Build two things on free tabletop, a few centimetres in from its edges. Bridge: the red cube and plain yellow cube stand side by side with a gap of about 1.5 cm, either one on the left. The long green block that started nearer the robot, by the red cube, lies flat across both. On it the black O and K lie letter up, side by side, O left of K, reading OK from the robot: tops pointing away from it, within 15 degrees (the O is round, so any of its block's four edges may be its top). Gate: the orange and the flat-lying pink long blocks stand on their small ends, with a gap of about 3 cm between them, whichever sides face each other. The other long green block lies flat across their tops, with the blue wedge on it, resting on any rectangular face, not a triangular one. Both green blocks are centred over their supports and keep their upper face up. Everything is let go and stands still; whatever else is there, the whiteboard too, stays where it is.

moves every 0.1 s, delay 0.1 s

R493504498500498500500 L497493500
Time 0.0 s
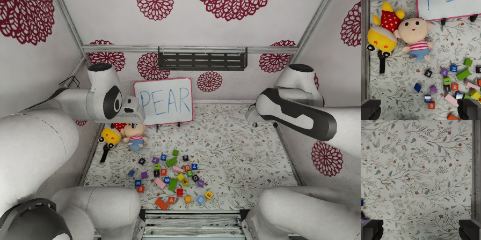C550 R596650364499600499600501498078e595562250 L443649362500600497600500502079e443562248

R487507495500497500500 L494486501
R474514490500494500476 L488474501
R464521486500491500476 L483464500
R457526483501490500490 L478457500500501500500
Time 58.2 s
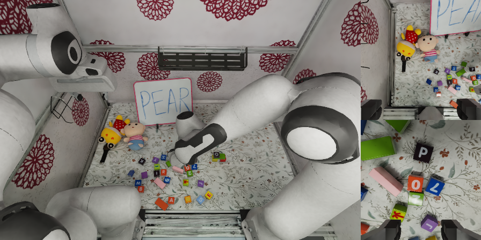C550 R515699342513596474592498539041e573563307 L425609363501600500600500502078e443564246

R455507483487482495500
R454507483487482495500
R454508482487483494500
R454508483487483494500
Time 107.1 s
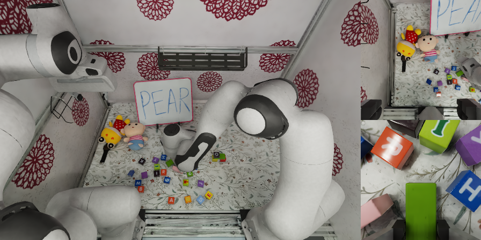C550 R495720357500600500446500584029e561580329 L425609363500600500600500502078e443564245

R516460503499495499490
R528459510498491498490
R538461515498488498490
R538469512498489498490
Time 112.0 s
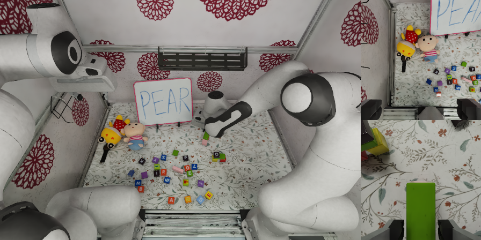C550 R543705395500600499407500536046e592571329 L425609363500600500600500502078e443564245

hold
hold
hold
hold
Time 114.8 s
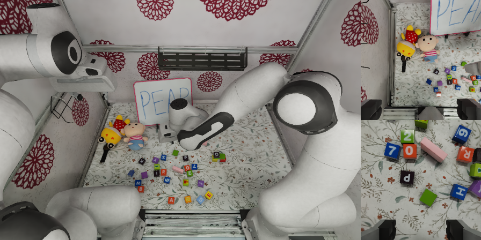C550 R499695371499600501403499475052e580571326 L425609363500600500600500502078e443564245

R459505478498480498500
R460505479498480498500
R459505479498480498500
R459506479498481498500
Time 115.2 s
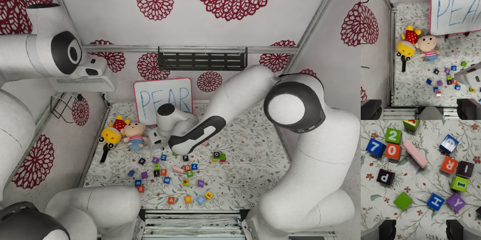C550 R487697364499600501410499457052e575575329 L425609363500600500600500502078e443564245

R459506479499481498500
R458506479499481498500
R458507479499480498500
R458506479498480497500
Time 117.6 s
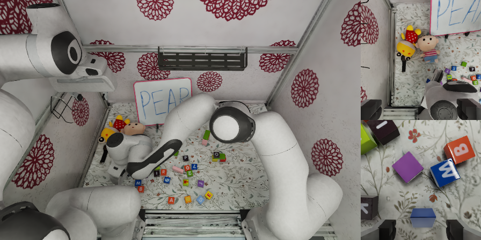C550 R440714339500600499459500409052e544604335 L425609363500600500600500502078e443564245

R497501501
R497499501
R497498501
R497497501
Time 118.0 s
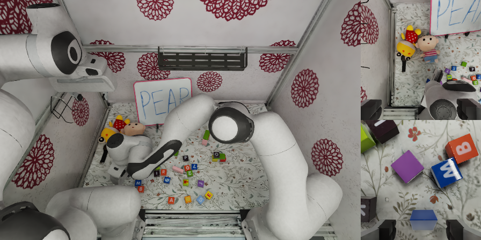C550 R440715339501600499459500409052e543605336 L425609363500600500600500502078e443564245

R497497501
R498497501
R499498500
hold
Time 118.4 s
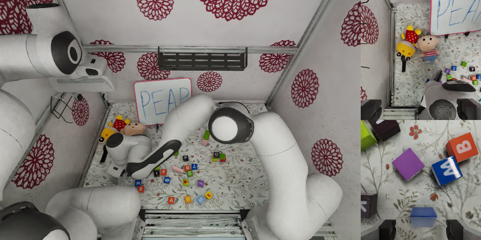C550 R440714340500600500461500408052e543605335 L425609363500600500600500502078e443564245

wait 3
R500501499
hold
R499503499
R499505499500501499500
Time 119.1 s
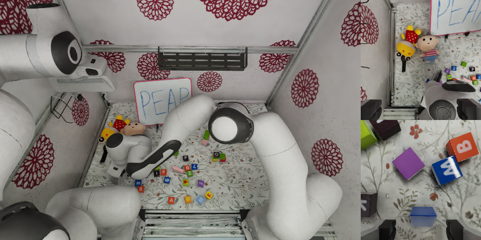C550 R439715340500600500461500408052e543605335 L425609363500600500600500502078e443564245

R499507500
R499508499
R499508499500502500500
R498508500
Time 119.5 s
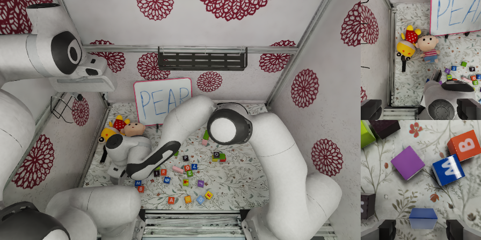C550 R440716340501600500461501408052e542606335 L425609363500600500600500502078e443564245

R498508500
R498508500
R498508500
R497508500
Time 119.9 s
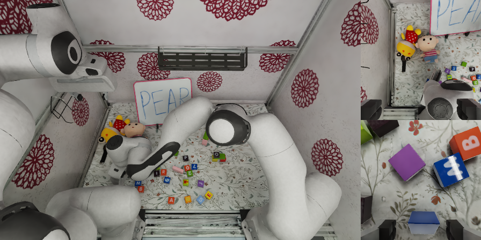C550 R440718340502600500461501408052e542607335 L425609363500600500600500502078e443564245

R497508500
R497509500
R497508499
R497507500
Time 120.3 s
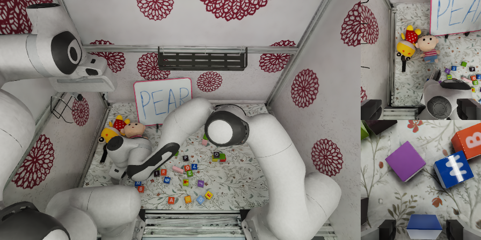C550 R440720340502600500461501408052e541608335 L425609363500600500600500502078e443564245

R496505500
R496503500
R497502500
R497501500
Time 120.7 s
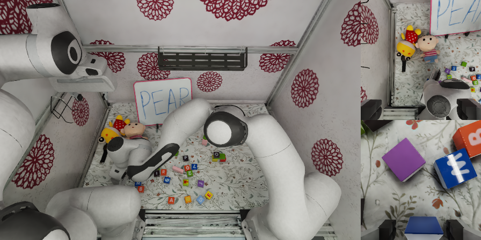C550 R440721339502600500461500408052e541609335 L425609363500600500600500502078e443564245

R497501500
R498501500
hold
hold
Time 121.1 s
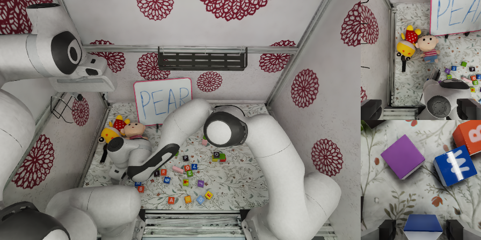C550 R439721340501600500461501408052e541609335 L425609363500600500600500502078e443564245

R500500500500501500469
R500500500500501500469
R500500500499501500483
R500500500499500500493
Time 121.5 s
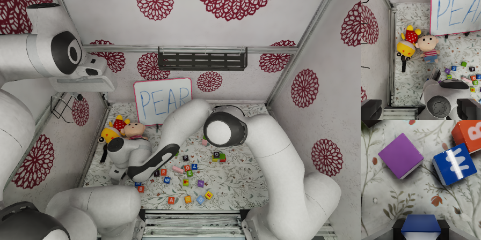C550 R439722340501600500460501409029e541609335 L425609363500600500600500502078e443564245

R500500500499500500493
R500500500499500500493
R502494499
R504488498498499499490
R504480498
R505473498
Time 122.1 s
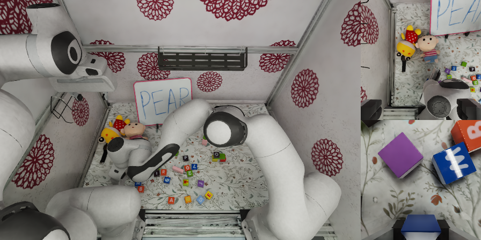C550 R439721340500600500459500409029e541609335 L425609363500600500600500502078e443564245

R513467502499502498490
R521464505499505497490
R535465509499511497490
R546468512499515496490
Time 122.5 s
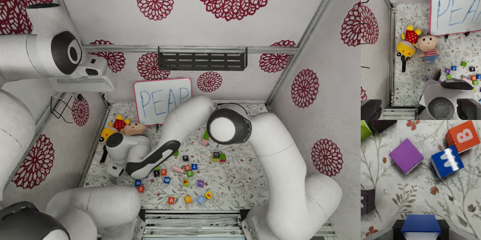C550 R438715341498600500457499410029e543606336 L425609363500600500600500502078e443564245

R544475508499513496490
R548479509499514497490
R550481509499515498490
R549482508499516499490
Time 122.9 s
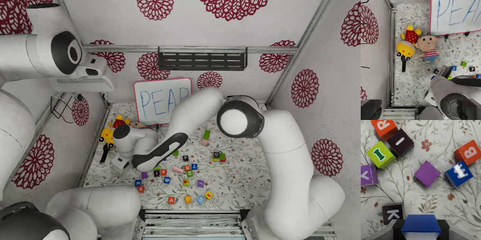C550 R447709347500600500445500417029e550598337 L425609363500600500600500502078e443564245

R553482510499517499490
R555482512500518499490
R554482511500518499490
R555483512500519499490
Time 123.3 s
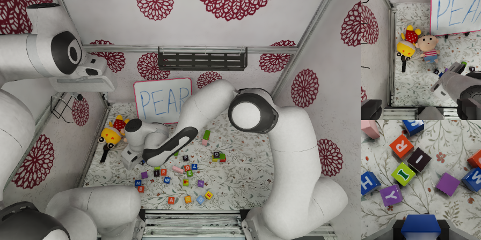C550 R459706353500600500431500427029e558591337 L425609363500600500600500502078e443564245

R556483512500520499490
R555484511500519499490
R556484511500519498490
R556484511499519498490
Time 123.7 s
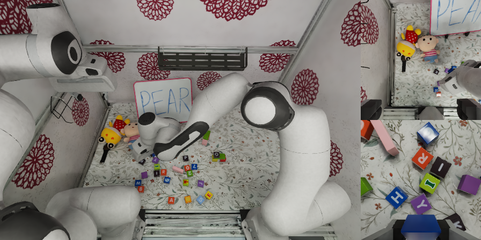C550 R471703359499600500419499441029e565585336 L425609363500600500600500502078e443564245

R555484511499519499490
R556484511500519499490
R556485511500519499490
R555485510500519498490
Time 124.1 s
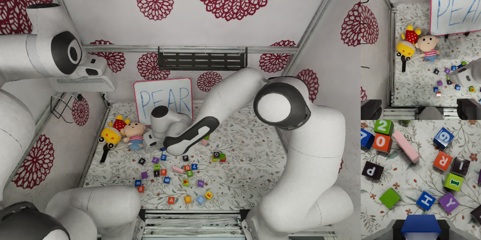C550 R484700366499600500410499457029e572579333 L425609363500600500600500502078e443564245

R555486510500519499490
R555486510500520499490
R554487509500519499490
R555487510500519499490
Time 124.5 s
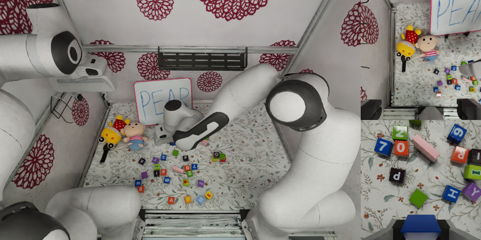C550 R499697373499600500403499476029e579573328 L425609363500600500600500502078e443564245

R555488510500520499490
R553488509500520498490
R553489509500520498490
R553490510500520499490
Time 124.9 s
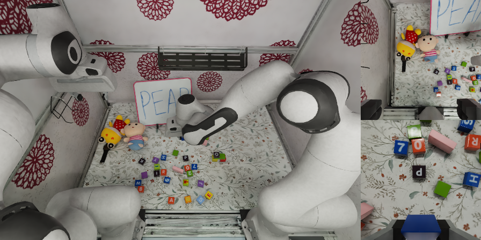C550 R510695378499600499400499492029e584570325 L425609363500600500600500502078e443564245

R552491510500519499490
R554493511500519499490
R554494511500520499490
R553495511500520499490
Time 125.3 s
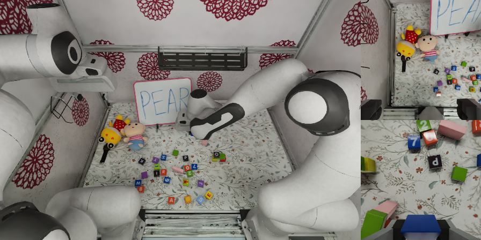C550 R523693384499600499400499510029e587567321 L425609363500600500600500502078e443564245

R549498509500519499490
R544500507500517499490
R537502504500515499490
R527501499500511499490
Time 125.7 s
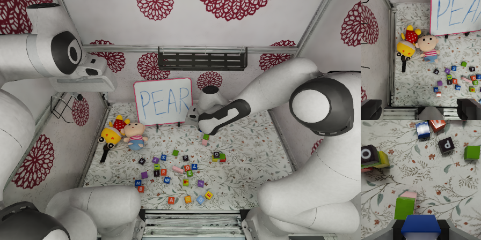C550 R537693391499600499404500528029e590566320 L425609363500600500600500502078e443564245

R518505495500508499490
R512509493500505499490
R509512492500504499490
R508512492
